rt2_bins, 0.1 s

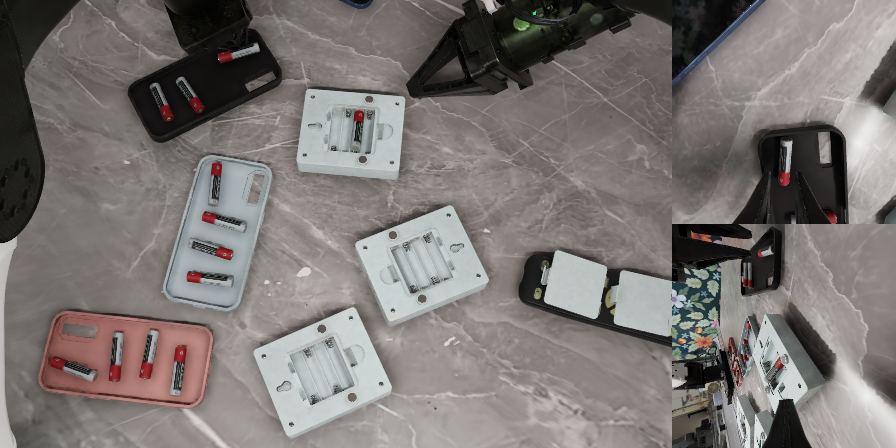R 403 -44 56, -17 83 -53, 27 -48 -84, 0. L 471 142 44, 12 -22 -97, -93 -37 -3, 20. Camera 11 13 723, 35 3 -94, 1 -100 -3

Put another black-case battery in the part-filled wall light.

0 128 128 128 128 128 128 255 128 128 128 128 127 127 200
